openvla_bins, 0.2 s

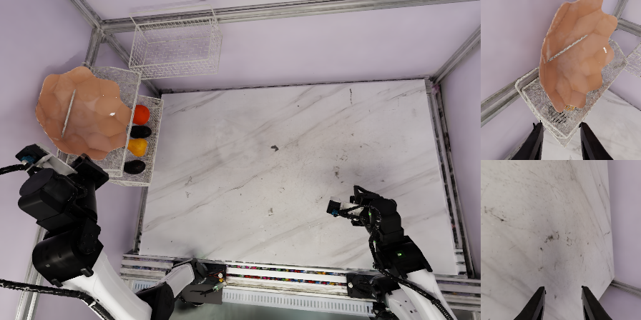R 358 106 798, -3 -49 87, 9 -87 -49, 36. L -372 8 592, -45 -52 73, 77 -64 2, 34. Camera 977, -16 -28 -95

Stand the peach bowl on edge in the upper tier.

128 128 128 128 128 128 100 128 128 128 128 128 128 92
